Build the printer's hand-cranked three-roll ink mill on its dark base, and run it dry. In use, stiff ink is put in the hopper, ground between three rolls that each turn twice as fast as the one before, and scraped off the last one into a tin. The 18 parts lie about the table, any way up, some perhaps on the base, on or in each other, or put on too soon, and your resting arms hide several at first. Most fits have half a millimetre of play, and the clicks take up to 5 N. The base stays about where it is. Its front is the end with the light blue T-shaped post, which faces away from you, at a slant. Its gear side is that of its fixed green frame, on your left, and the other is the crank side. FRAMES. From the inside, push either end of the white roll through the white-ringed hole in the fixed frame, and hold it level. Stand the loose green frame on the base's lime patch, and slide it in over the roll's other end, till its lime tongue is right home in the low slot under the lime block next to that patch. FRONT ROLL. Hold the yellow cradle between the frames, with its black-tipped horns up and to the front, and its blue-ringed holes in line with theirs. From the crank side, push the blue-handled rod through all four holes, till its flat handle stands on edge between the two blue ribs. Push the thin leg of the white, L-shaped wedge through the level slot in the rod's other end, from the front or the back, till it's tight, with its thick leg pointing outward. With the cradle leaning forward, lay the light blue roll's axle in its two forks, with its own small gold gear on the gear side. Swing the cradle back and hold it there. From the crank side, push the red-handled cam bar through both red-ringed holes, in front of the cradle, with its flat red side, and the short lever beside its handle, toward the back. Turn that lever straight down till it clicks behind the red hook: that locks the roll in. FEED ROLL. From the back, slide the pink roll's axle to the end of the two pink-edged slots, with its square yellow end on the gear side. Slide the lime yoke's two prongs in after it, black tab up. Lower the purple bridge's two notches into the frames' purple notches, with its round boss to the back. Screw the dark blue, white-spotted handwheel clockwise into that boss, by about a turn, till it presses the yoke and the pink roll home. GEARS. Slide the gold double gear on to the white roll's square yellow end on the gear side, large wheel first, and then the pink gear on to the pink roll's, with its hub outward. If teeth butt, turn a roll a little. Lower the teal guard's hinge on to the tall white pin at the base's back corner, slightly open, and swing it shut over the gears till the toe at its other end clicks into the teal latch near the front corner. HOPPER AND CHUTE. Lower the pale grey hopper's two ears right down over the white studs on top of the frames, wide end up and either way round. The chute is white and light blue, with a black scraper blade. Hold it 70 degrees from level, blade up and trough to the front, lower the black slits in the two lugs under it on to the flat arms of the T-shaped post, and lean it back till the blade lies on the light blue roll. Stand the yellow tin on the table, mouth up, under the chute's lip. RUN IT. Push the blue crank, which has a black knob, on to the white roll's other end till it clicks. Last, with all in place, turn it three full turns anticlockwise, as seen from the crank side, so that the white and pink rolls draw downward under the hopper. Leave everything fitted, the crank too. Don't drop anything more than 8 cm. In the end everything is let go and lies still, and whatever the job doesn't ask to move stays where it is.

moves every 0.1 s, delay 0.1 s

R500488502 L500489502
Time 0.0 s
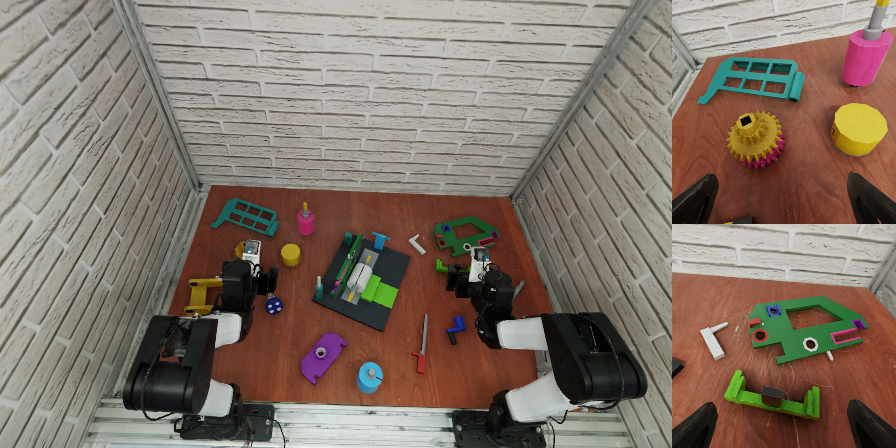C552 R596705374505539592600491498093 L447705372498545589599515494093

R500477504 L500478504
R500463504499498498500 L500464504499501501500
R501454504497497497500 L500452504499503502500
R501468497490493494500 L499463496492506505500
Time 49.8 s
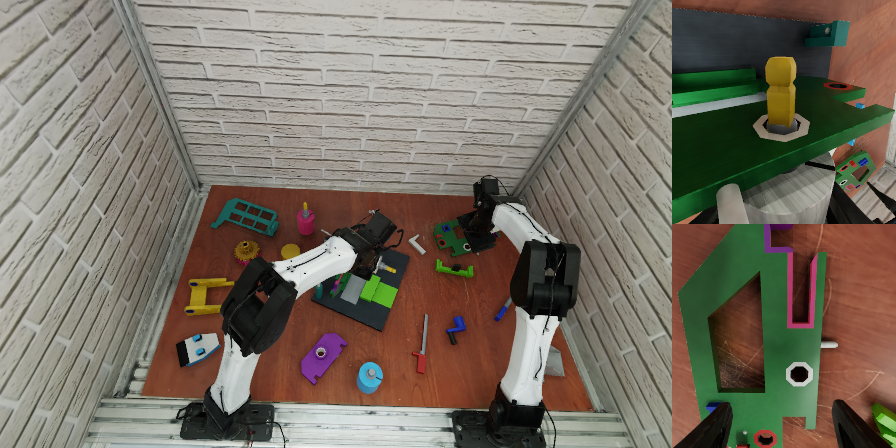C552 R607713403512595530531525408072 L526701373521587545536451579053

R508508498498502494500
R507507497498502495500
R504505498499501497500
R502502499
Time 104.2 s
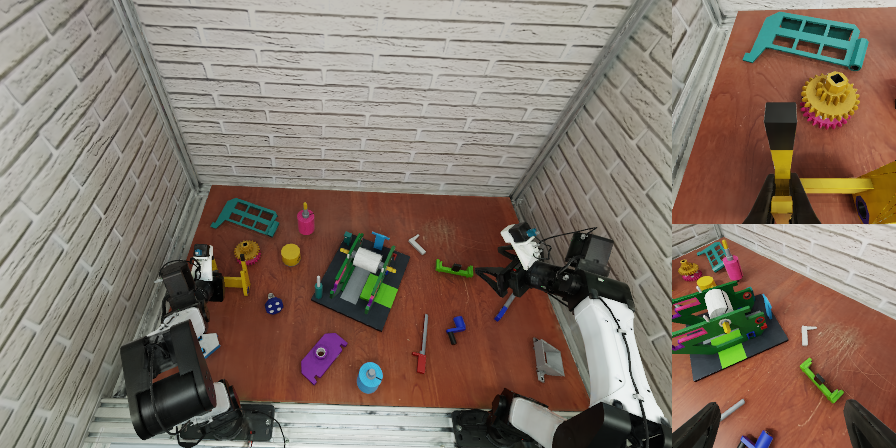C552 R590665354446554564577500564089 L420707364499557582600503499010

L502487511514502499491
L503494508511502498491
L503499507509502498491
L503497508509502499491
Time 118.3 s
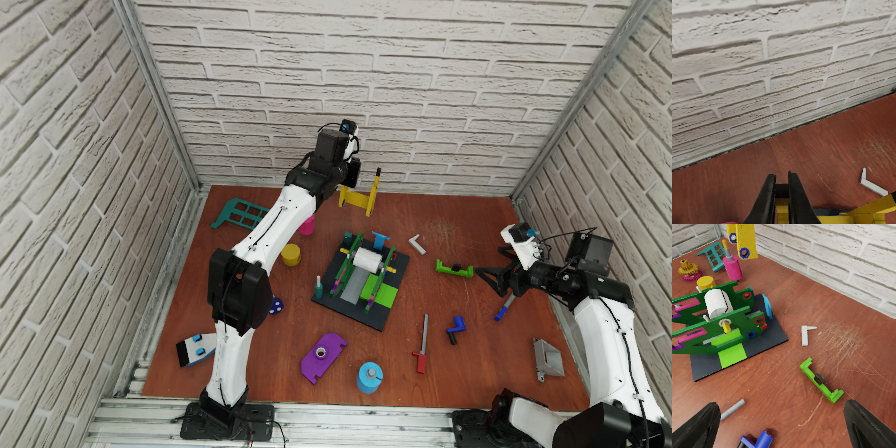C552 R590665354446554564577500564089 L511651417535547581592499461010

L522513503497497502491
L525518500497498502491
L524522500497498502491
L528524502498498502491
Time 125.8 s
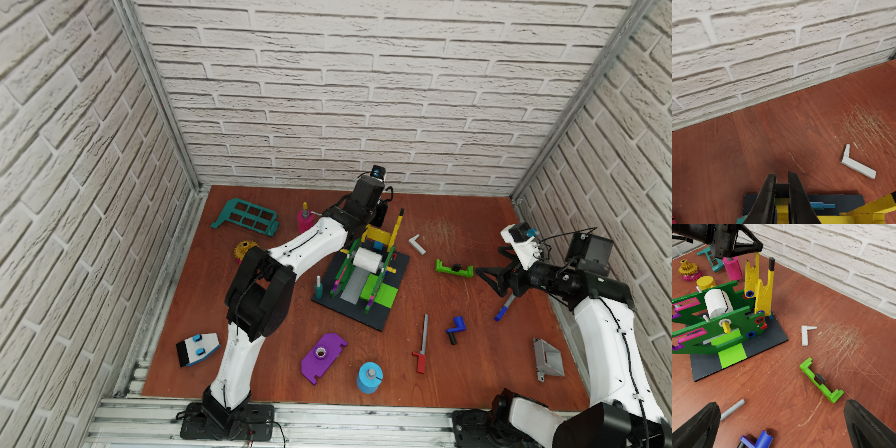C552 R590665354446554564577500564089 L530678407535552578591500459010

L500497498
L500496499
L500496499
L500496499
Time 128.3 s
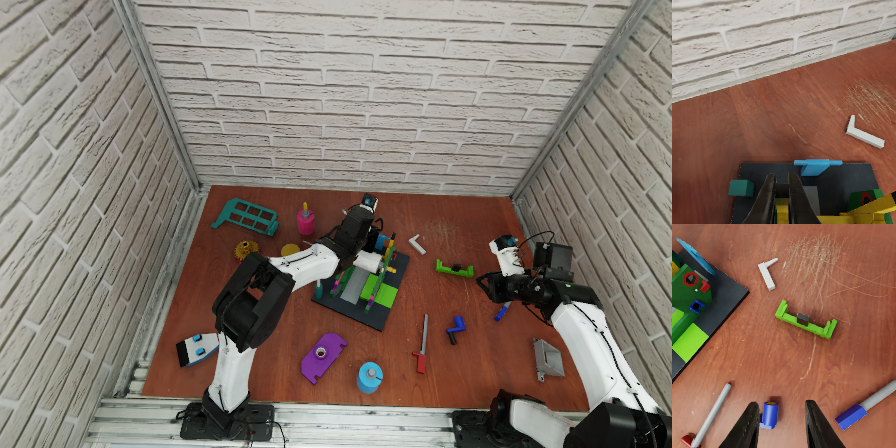C552 R596686352476578558596510525034 L525691397535551578591500459010

R518521500499530494500
R519520498501531493500
R519519497502531493500
R519518495504531493500
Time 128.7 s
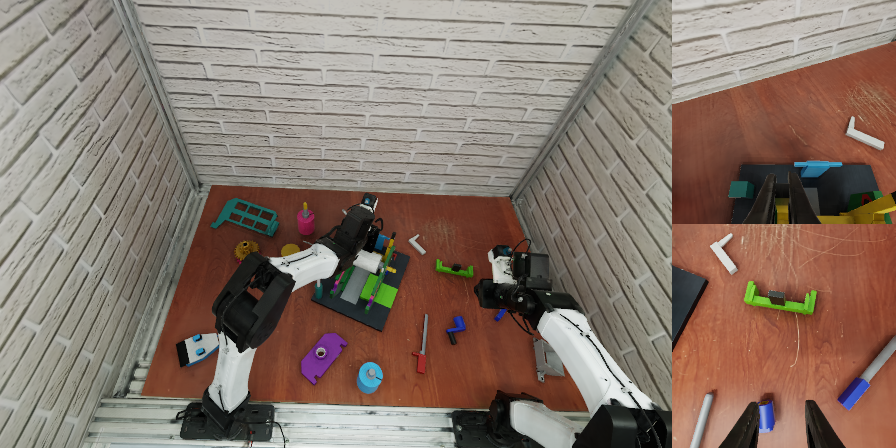C552 R598697350497583555600506498034 L525691397535550579591500459010

R520517493506532493500
R520516491508531493500
R521514490510531492500
R522512489513531492500
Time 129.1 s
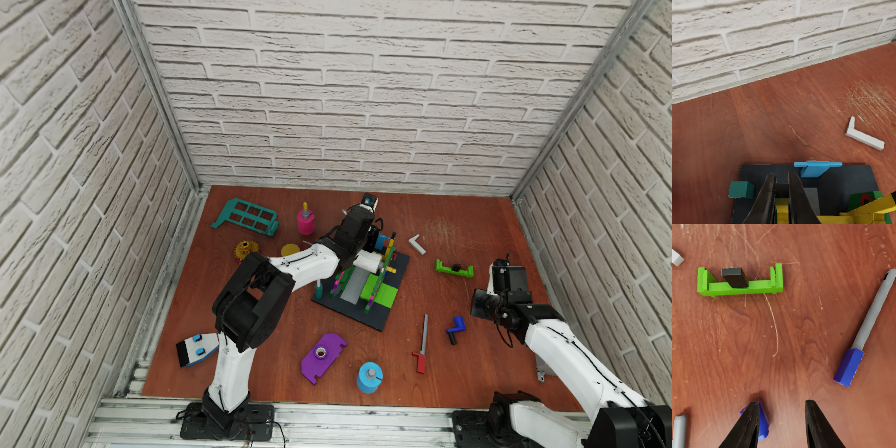C552 R600706345515584553596500473034 L525691397535550579591500459010

R523511488515531491500
R524509488517530491500
R525506489519529491500
R521499495516522493500
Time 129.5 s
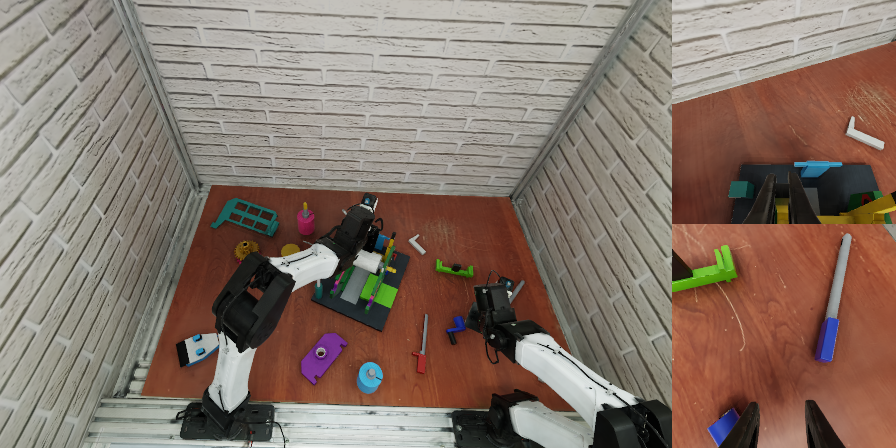C552 R604714339534578552587495451034 L525691397535550579591500459010

R521498500516519494500
R521497504515516495500
R520502502513514495500
R517503502511512495500
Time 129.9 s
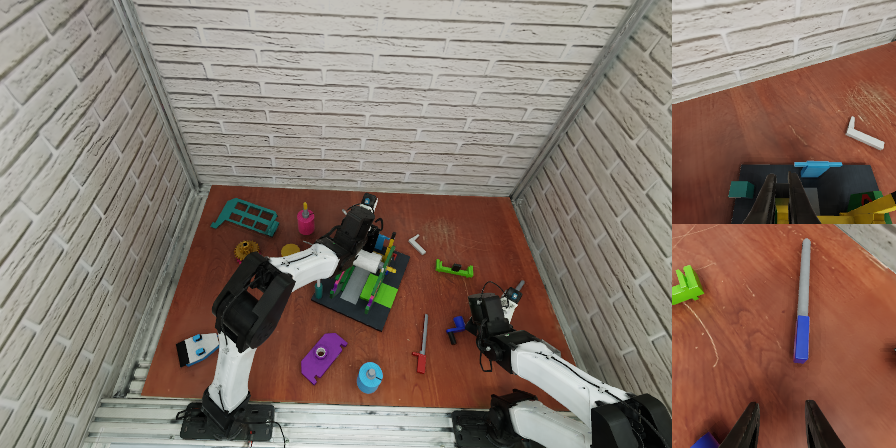C552 R608716337545571554579498438034 L525691397535550579591500459010

R515500505509509495500
R514498507508507496500
R514497507507505496500
R513499507505504496500
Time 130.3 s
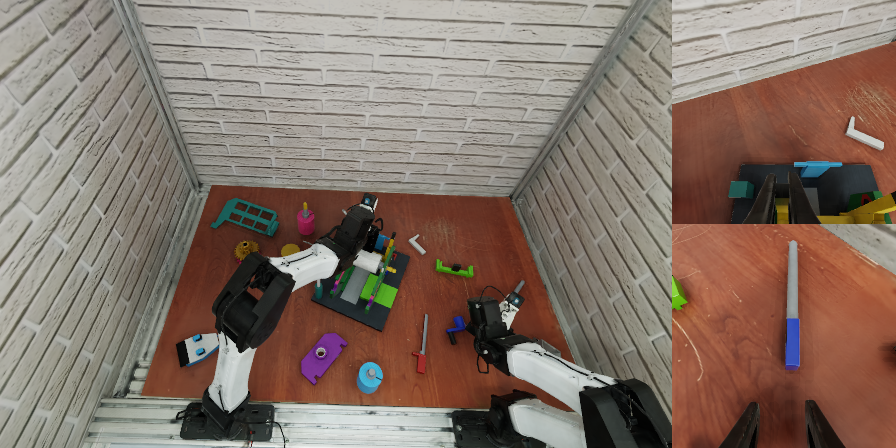C552 R610718338548568555575500434034 L525691397535550579591500459010

R512500506504503496500
R510499505503502496500
R507498503503501497500
R505497502502501497500
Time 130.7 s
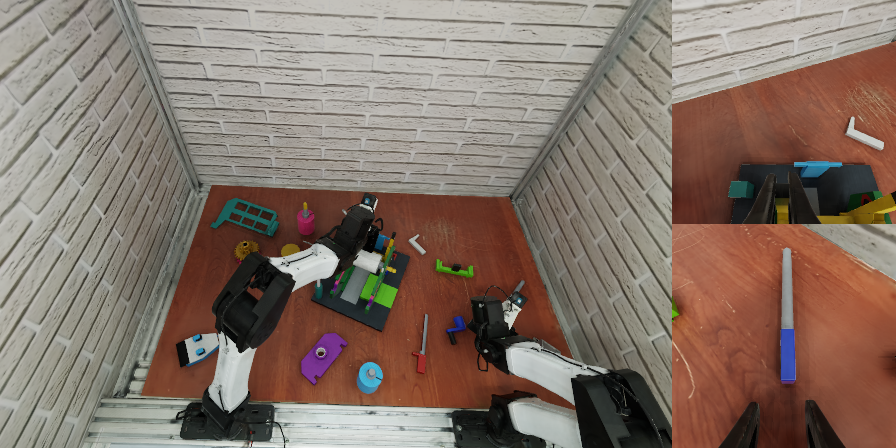C552 R613719340550566556573501432034 L525691397535550579591500459010

R504498500501501497500
R504499499
R504499499
R504499499
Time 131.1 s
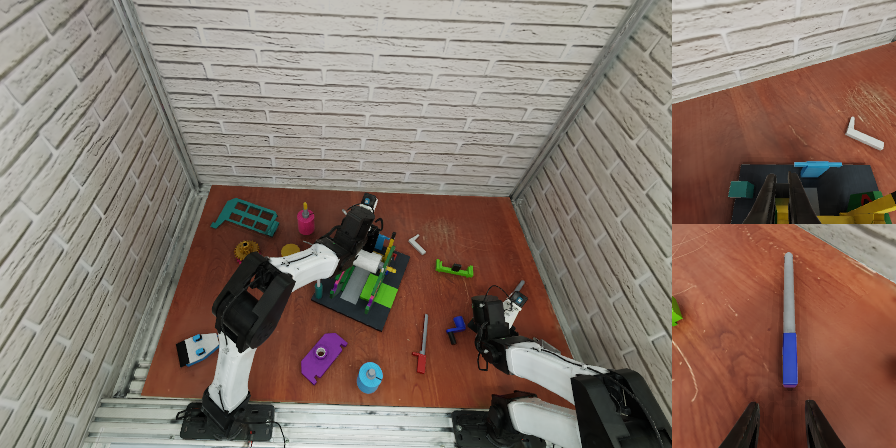C552 R613719340550565556573502432034 L525691397535550579591500459010

R504499499
R504499499
R503499499
R502499499
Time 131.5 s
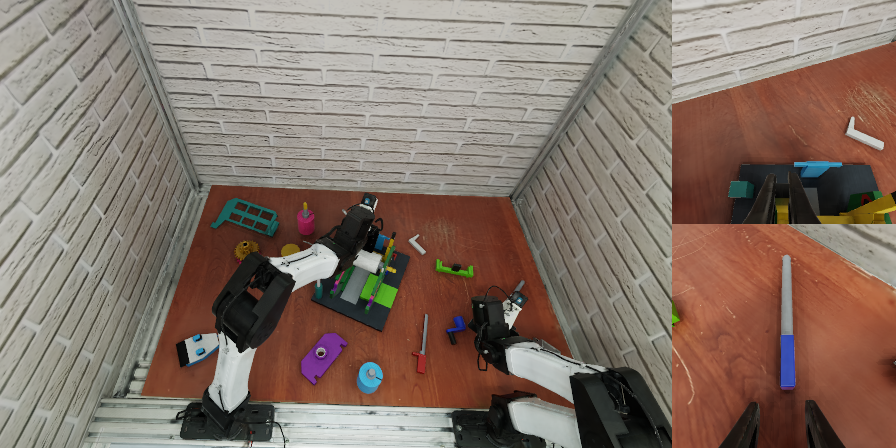C552 R614719340552564556573501432034 L525691397535550579591500459010

hold
hold
hold
R507504506500500502500
R514508513
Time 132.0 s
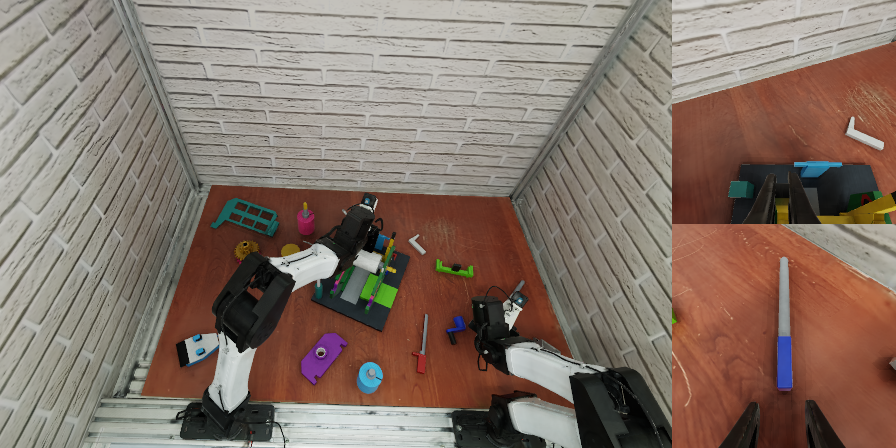C552 R615718340553564556572500431034 L525691397535550579591500459010

R513512515500499503500
R504511518501496503500
R498507518503495503500
R497506516503495503500
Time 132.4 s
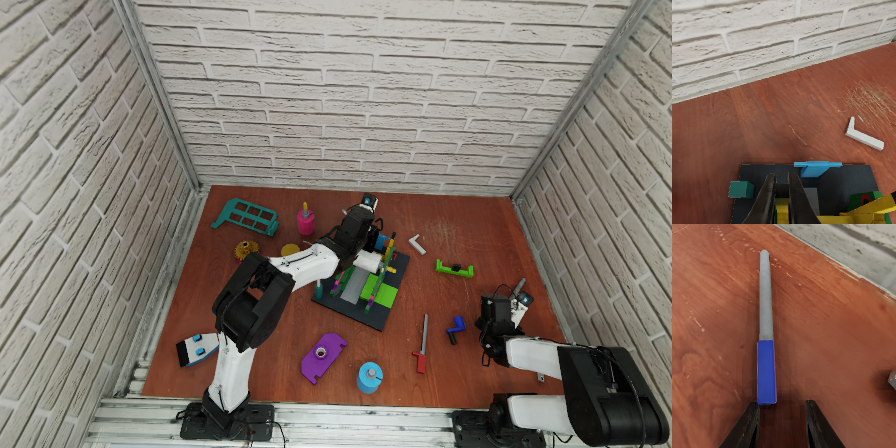C552 R620722341556565552569498428034 L525691397535550579591500459010

R496502514504496503500
R495499511504496503500
R494499509503497503500
R494499507502497503500
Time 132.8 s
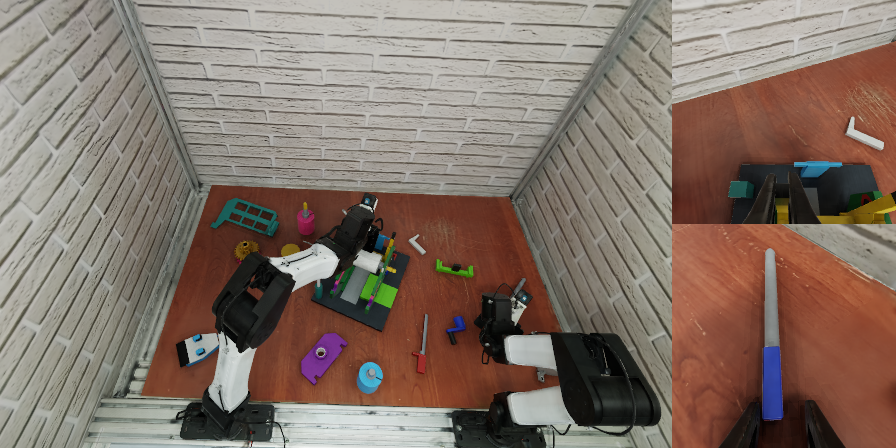C552 R621724344555564554571499429034 L525691397535550579591500459010

R494500505501497503500
R494501505501497503500
R495500505501498503500
R497499504
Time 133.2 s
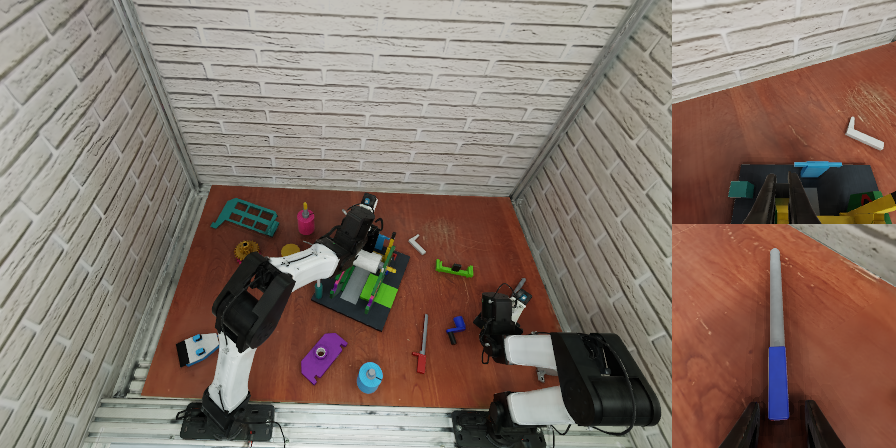C552 R620724344553565555572500430034 L525691397535550579591500459010

R498499503
R499499503
R500498502501500500466
R500498502501500500466
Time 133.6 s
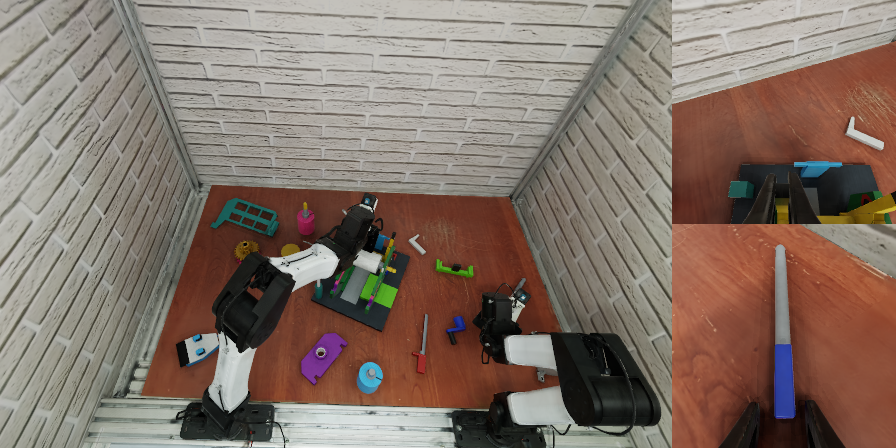C552 R619724344551566555573501431024 L525691397535550579591500459010

R501498502501500500486
R501498502501500500490
R501498502501500499490
R500499501501500499490
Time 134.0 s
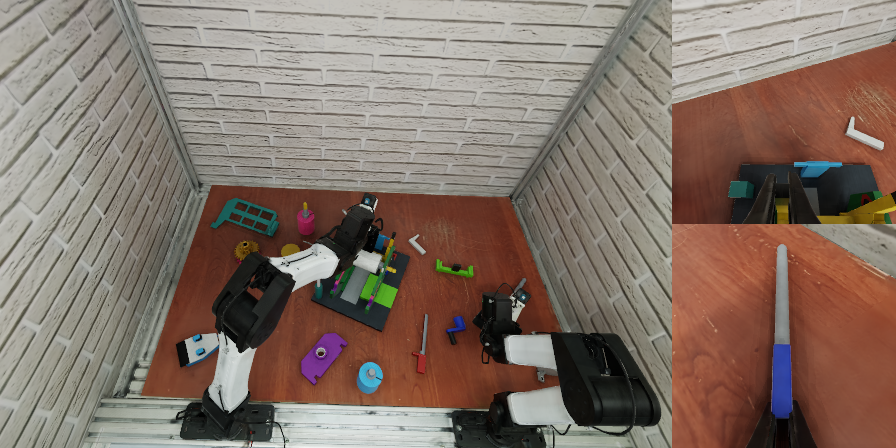C552 R619724345551566556573502431011 L525691397535550579591500459010

R500494501
R501490500
R501481500
R501475499
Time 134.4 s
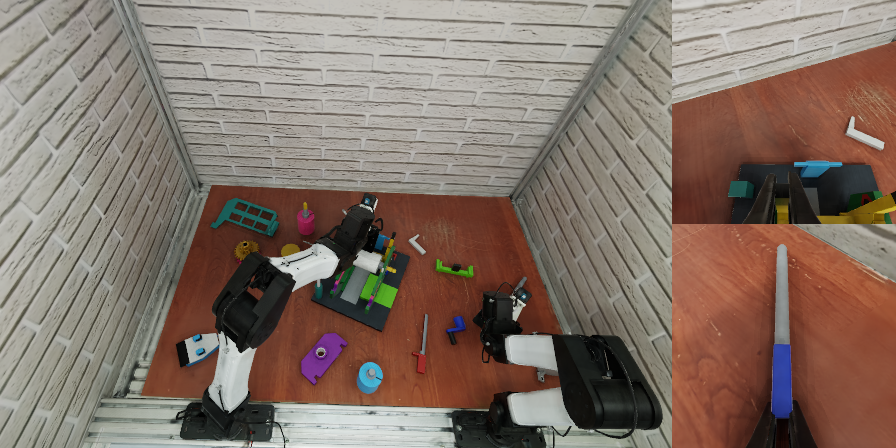C552 R619722345551565557573503431012 L525691397535551579591500459010

R501482497
R501495493495501499490
R501506490493501499490
R501507491494501499490
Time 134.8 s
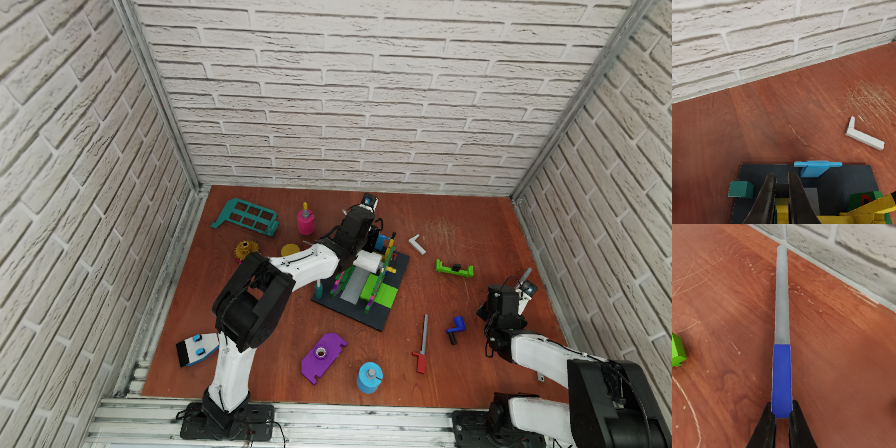C552 R619715347551563559573505432012 L525691397535551579591500459010

R502504494496501499490
R501502495
R501501497
R501500498
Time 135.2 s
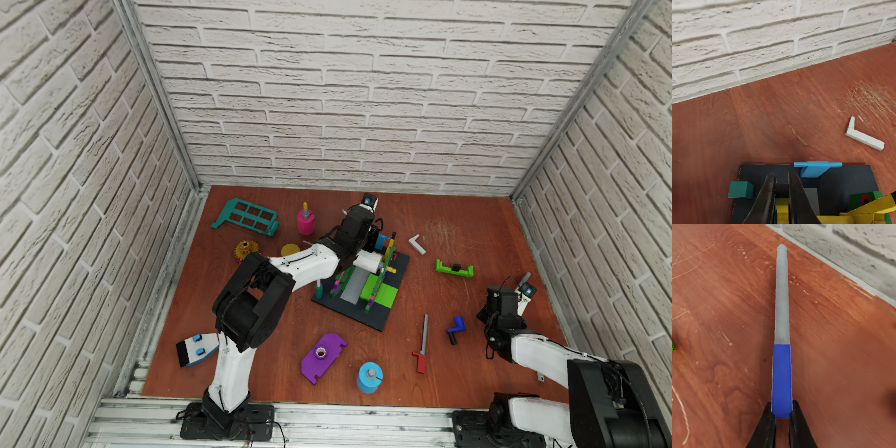C552 R619717345551565556573502431012 L525691397535551579591500459010

R502499499
R502499500
hold
hold
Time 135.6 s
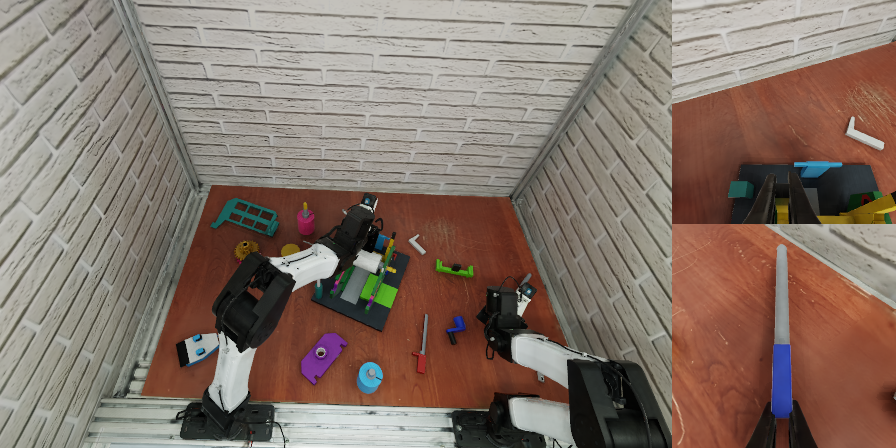C552 R620717345552566555572501431012 L525691397535551579591500459010

hold
R497488502
R494478502
R489464507498494501490
R485459510495489501490
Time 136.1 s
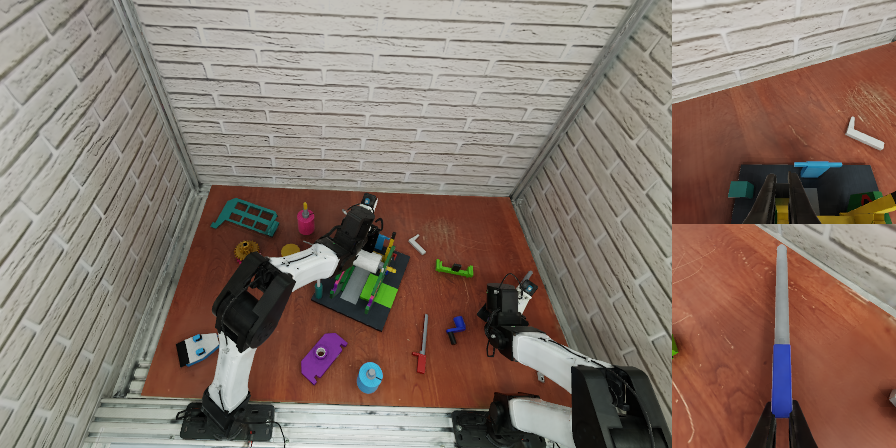C552 R619714345552565555572501431012 L525691397535551579591500459010

R484468511490483501490
R481482512485477500490
R480493512483473500490
R479495515484470500490
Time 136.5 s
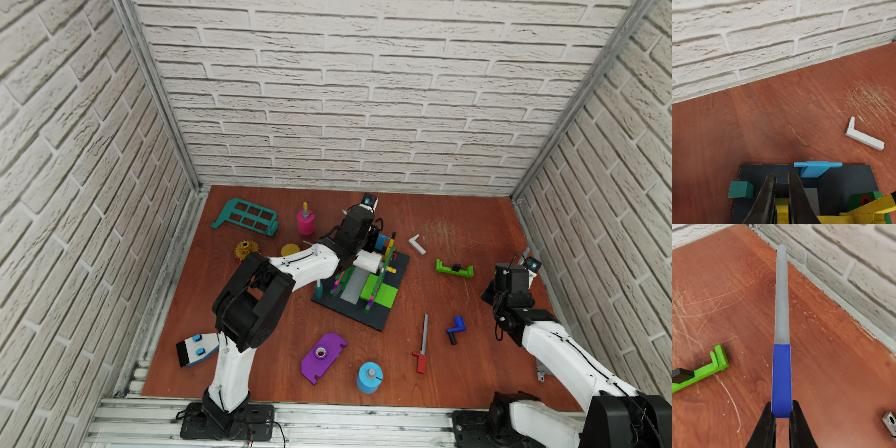C552 R615698353545565561581499441012 L525691397535551579591500459010

R480494518486469500490
R478492521489468500490
R478491522491467500490
R478489522493467500490
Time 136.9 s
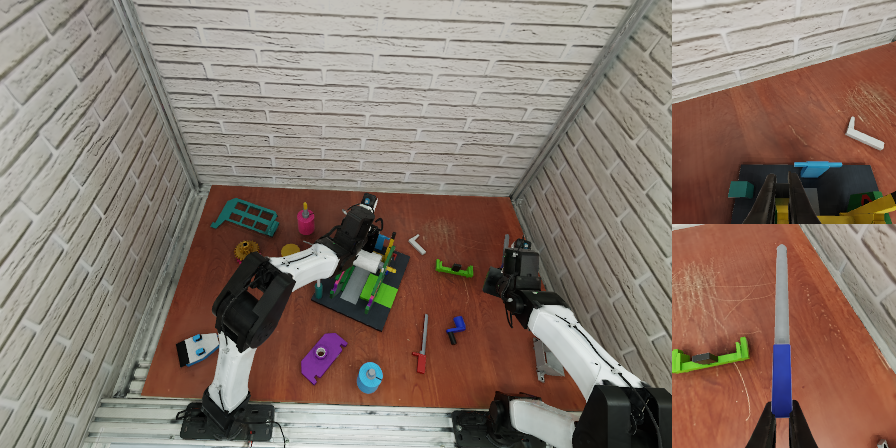C552 R612694359531572563593492464012 L525691397535551579591500459010

R479489522495467499490
R479487522497467499490
R480488521498466499490
R480488520499466499490
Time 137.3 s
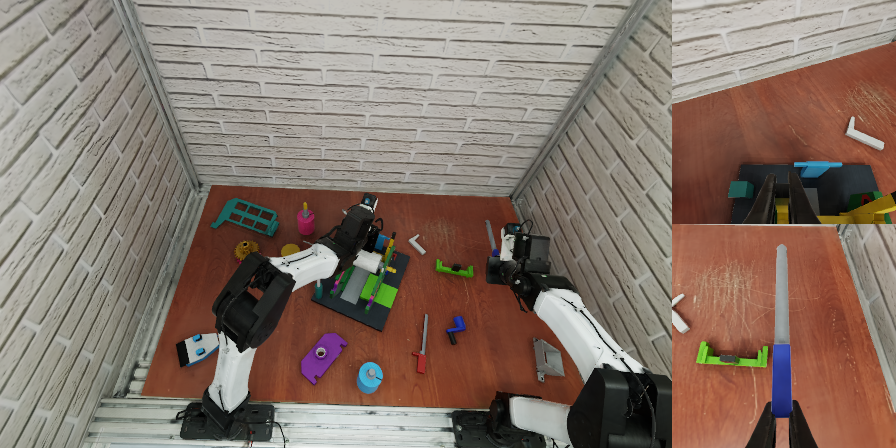C552 R609689367516574566599488490012 L525691397535551579591500459010

R480490518500466499490
R479492516501466499490
R480495513501466499490
R480497511502466499490
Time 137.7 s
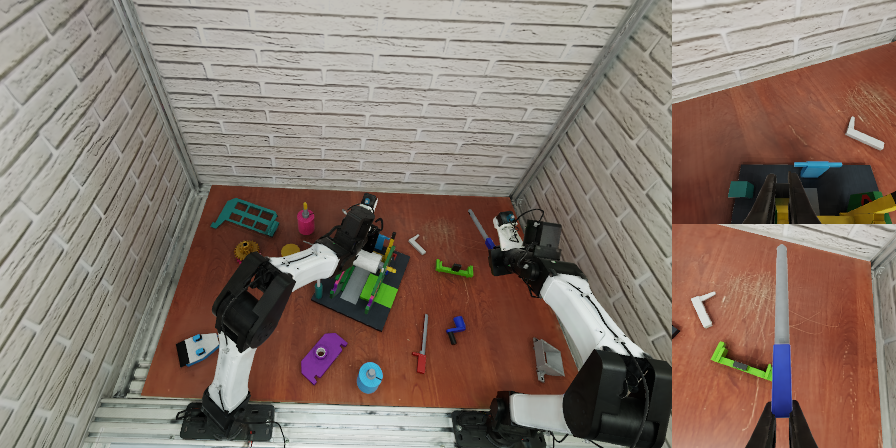C552 R607685373500574568597484517012 L525691397535551579591500459010

R480500509502465500490
R480502506503465501490
R480507503503465502490
R479511499503465503490
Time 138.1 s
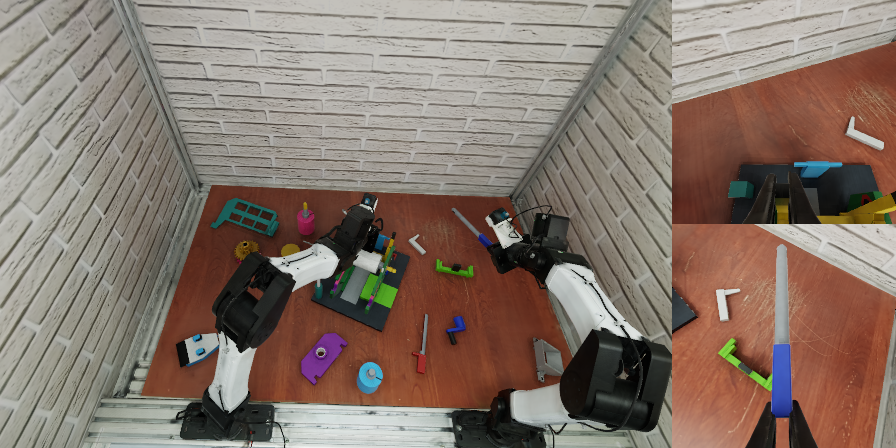C552 R606685376484573566589481542012 L525691397535551579591500459010

R477519493502465504490
R476524488502465506490
R475530481501468509490
R475534474499471511490
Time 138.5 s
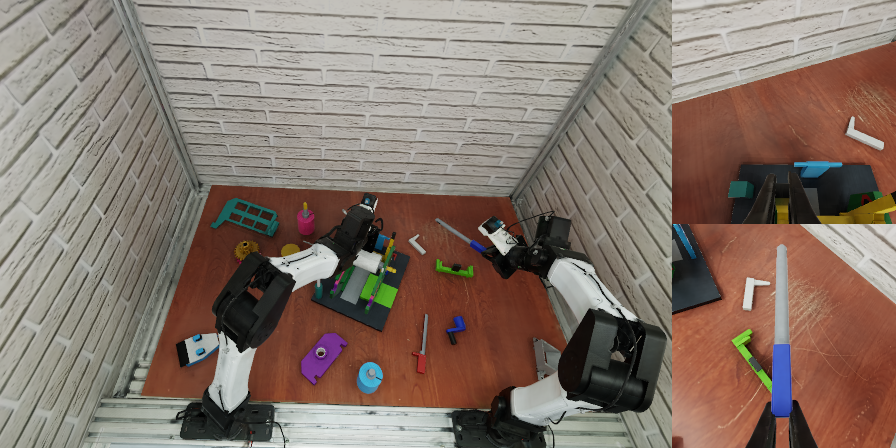C552 R604692375468574559574480565012 L525691397535551579591500459010

R474537469497474512490
R472538465496477514490
R471536463497479515490
R470535461497480517490
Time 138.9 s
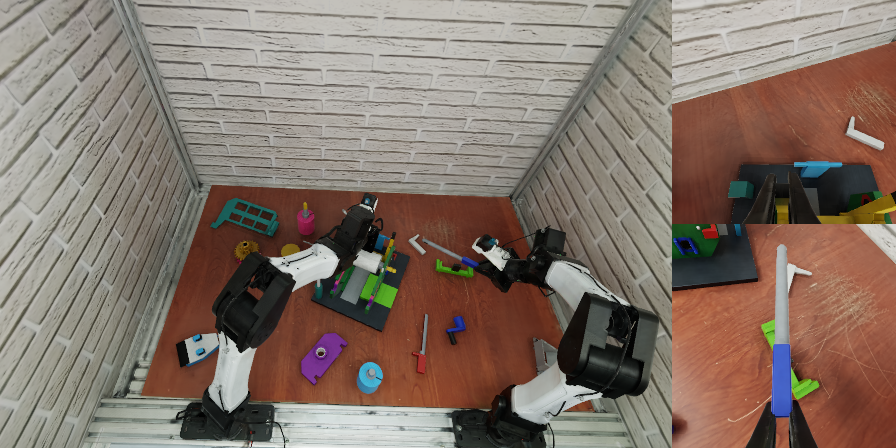C552 R600703369453573549559485579012 L525691397535551579591500459010

R474524469498484515490
R473522471499486516490
R471519472500487517490
R471521471499488518490
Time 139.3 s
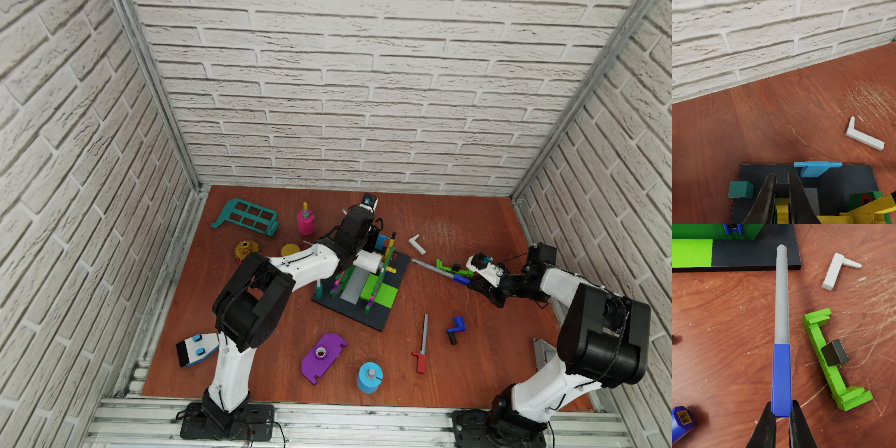C552 R596712362442571540549491587012 L525691397535551579591500459010

R474517475499490517490
R476511485500493514490
R476506492501496512490
R477505495501497511490
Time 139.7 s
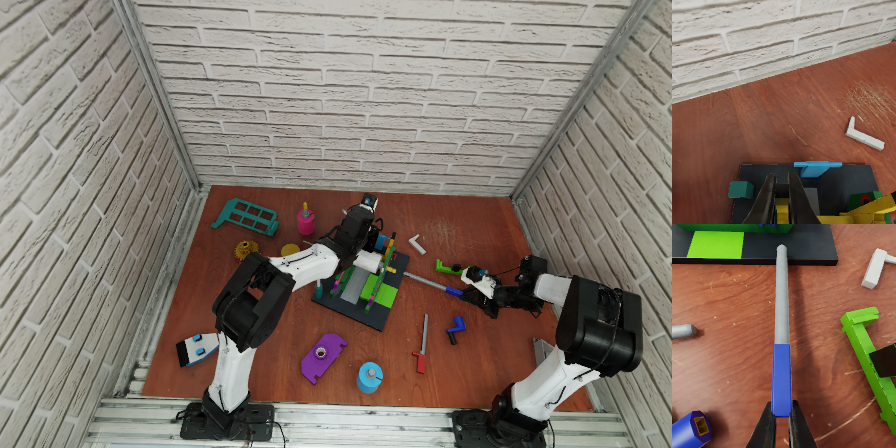C552 R592719357435568535543494590012 L525691397535551579591500459010

R477505495499498511490
R480503493498498512490
R480501493497499512490
R479499492496499511490
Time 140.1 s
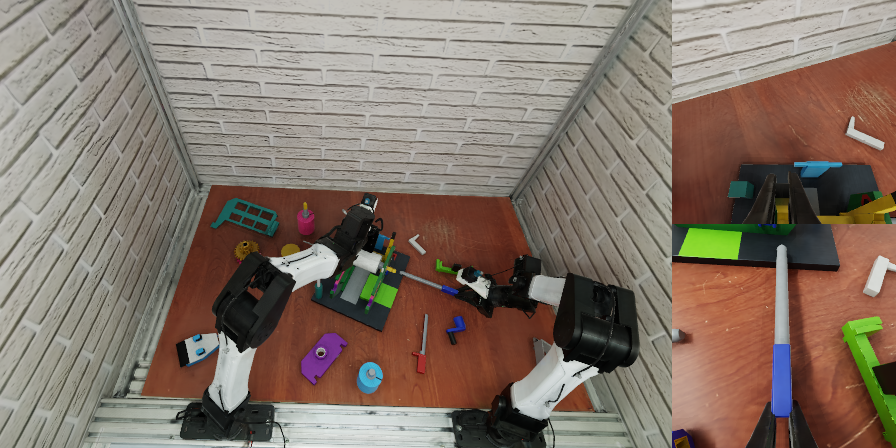C552 R590720359435566536541491591012 L525691397535551579591500459010

R477499491496499511490
R477499491496499511490
R481499490496499511490
R484498490496499510490
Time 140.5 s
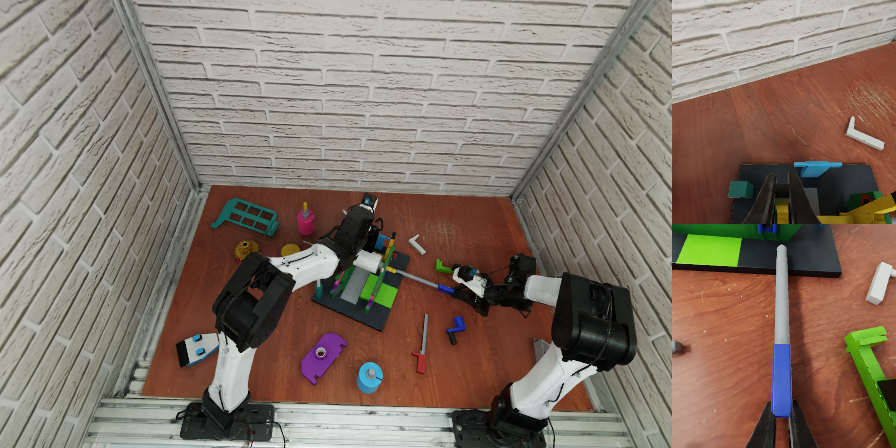C552 R587721360434566536541491591012 L525691397535551579591500459010

R486498489496499510490
R486498488496499510490
R486498487496499510490
R486499487496498510490
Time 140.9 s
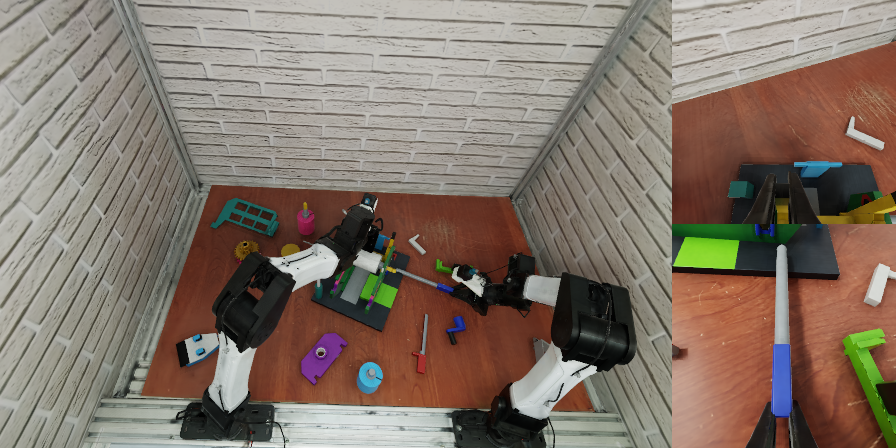C552 R587720360434565537542492590012 L525691397535551579591500459010

R487498489496498509490
R491497493498499507490
R493498495498499505490
R496500496498500503490
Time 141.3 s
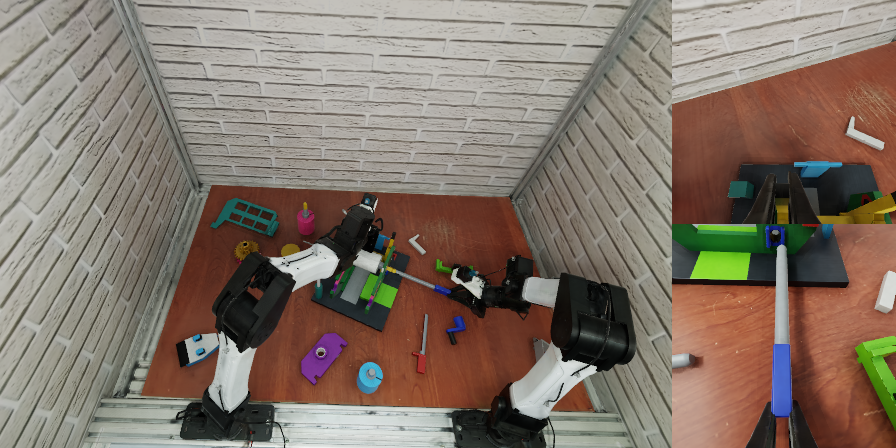C552 R584720359430562535541495591012 L525691397535551579591500459010

R498500498
hold
hold
hold
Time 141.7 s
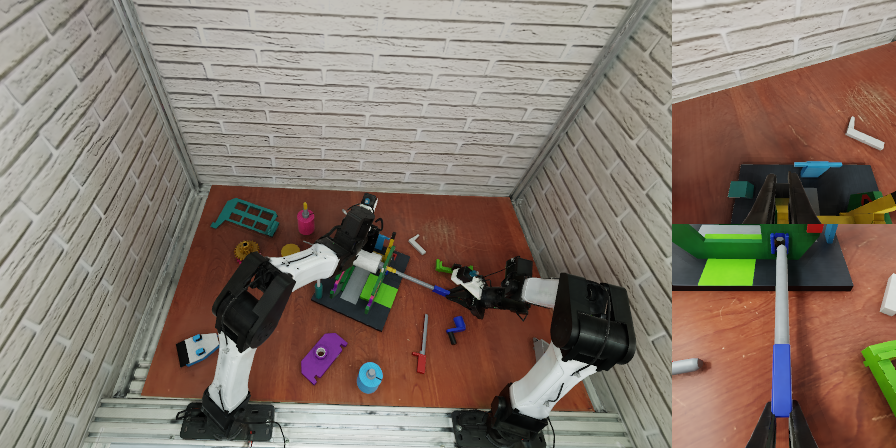C552 R583720358428560534541497591012 L525691397535551579591500459010

hold
R499500501
R497499501498500499490
R496499501498500498490
R497498502498500497490
R500498504499500497490
R503498505500501496490
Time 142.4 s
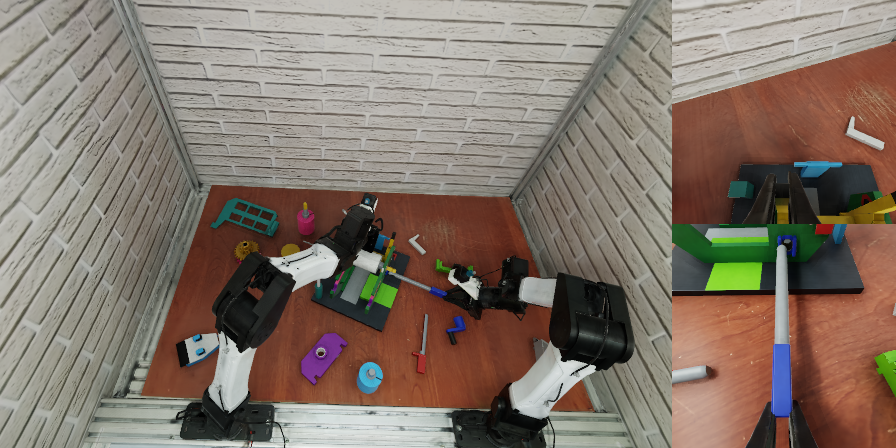C552 R581720357427561531540501592012 L525691397535551579591500459010

R505497506501501496490
R505497507502501496490
R505497508502501496490
R506497508503501496490
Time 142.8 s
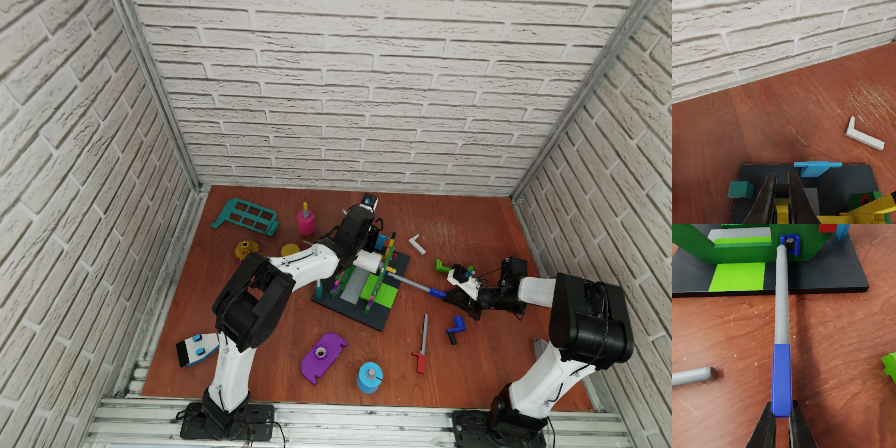C552 R581720356427561530540503591012 L525691397535551579591500459010

R505497508503501496490
R504497506502500497490
R503497504
R502496503
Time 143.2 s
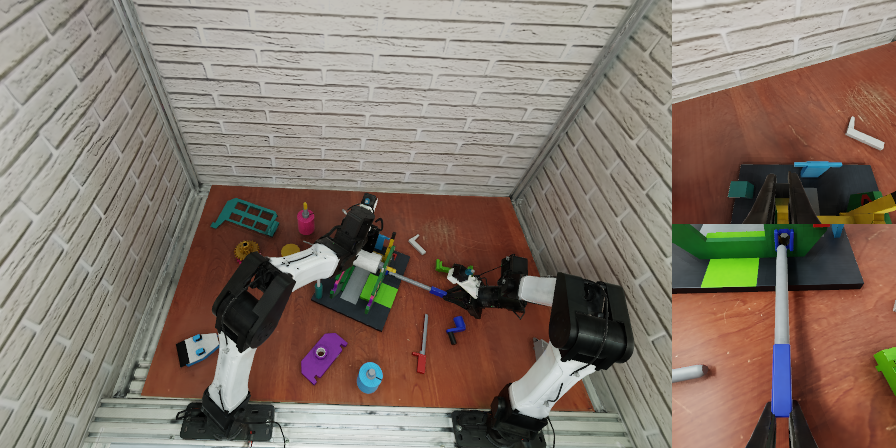C552 R582720358429563531541501591012 L525691397535551579591500459010

R500498500
hold
hold
hold
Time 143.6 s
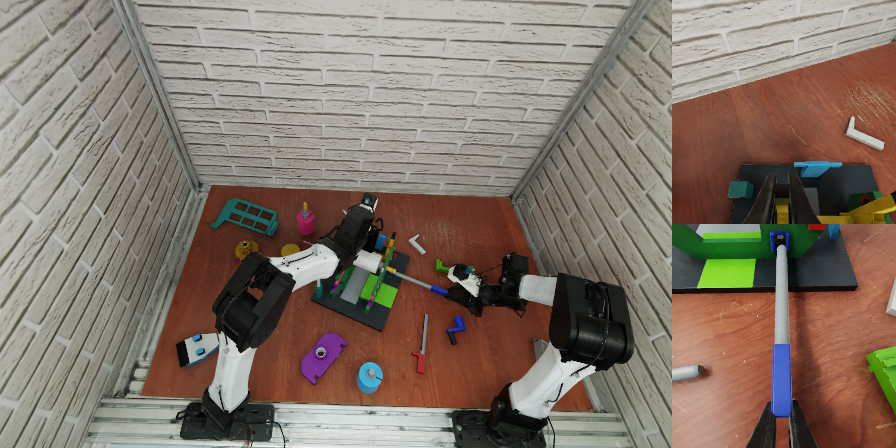C552 R582719358429563532541500591012 L525691397535551579591500459010

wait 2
R498499500
R497499501501500500490
R495499501
R494500502
R494501502
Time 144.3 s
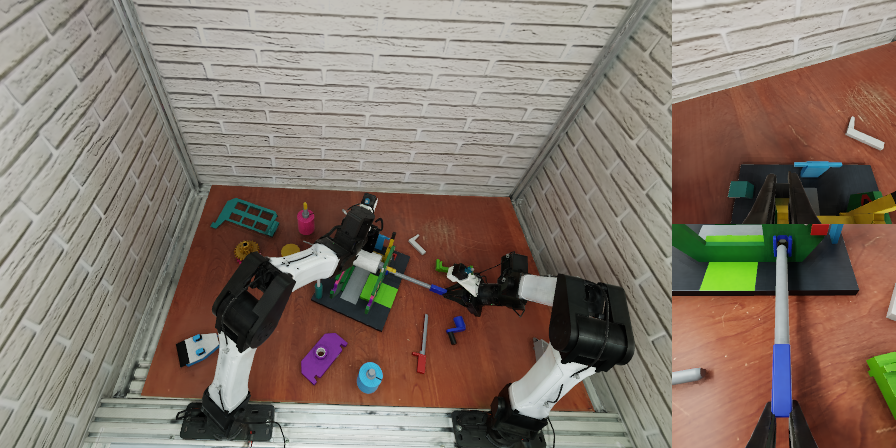C552 R581719359429563532540499592012 L525691397535551579591500459010

R494502502
R496503501
R497503499
R499503499
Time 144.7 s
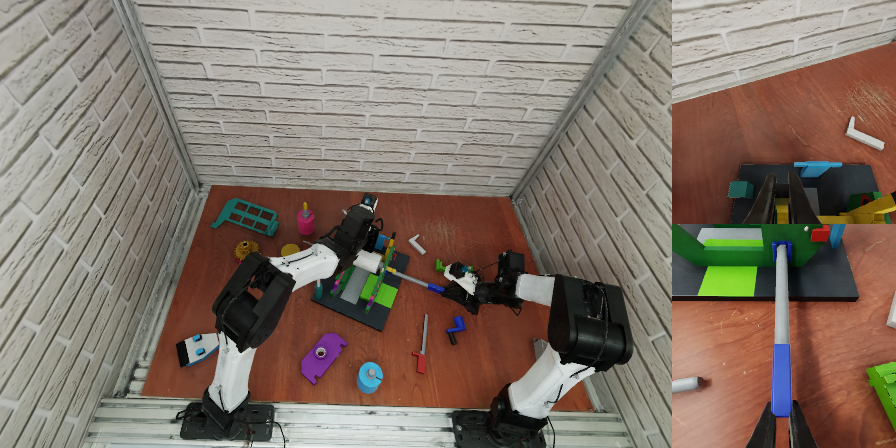C552 R580718359429563532540498592012 L525691397535551579591500459010

R499503498
R499503498
R499503498
R499502499
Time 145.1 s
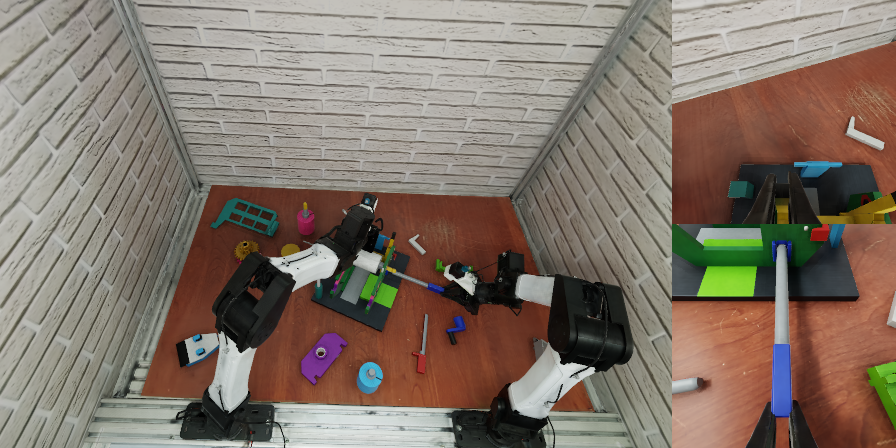C552 R579719359429563532540499592012 L525691397535551579591500459010

hold
hold
hold
hold
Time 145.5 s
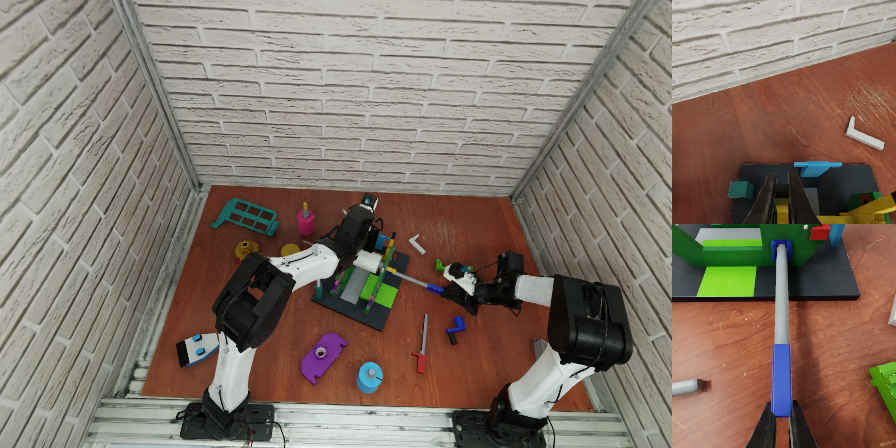C552 R579719359429563532541499591012 L525691397535551579591500459010

hold
R499501500
R497501501
R496501502
R495501503
R495501503
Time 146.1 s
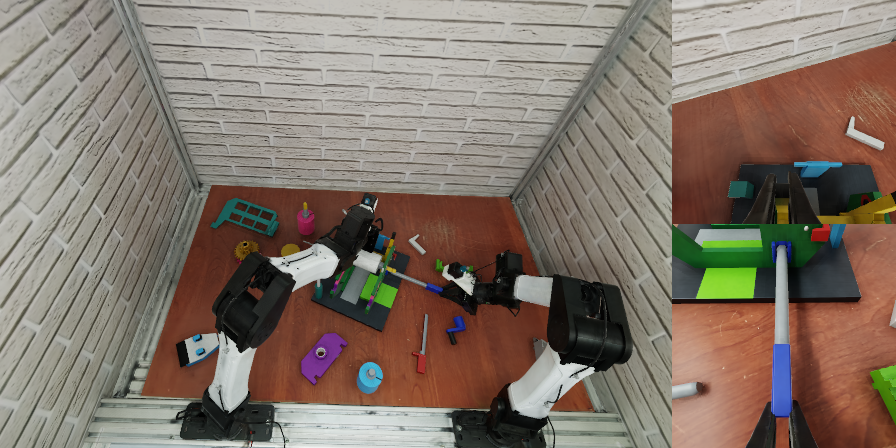C552 R578719360429563532541499591012 L525691397535551579591500459010

R495501503
R495502503
R495502503
R496502502
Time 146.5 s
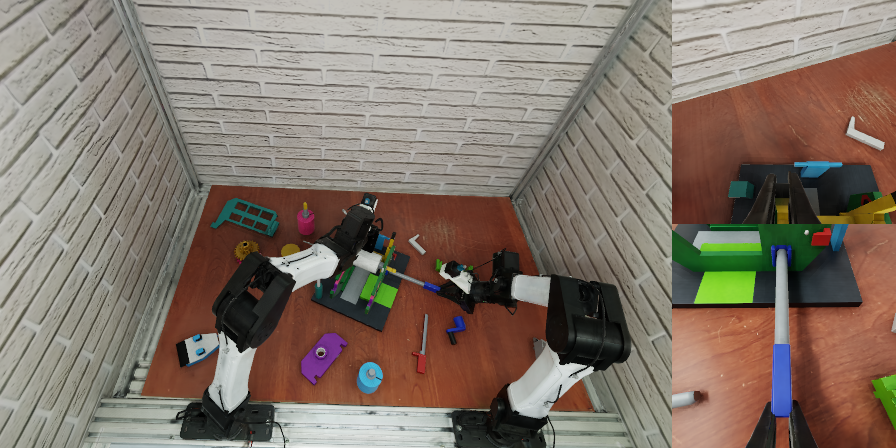C552 R577719360429563532541499591012 L525691397535551579591500459010

R497502502
R497502502
R498502502
R499502501
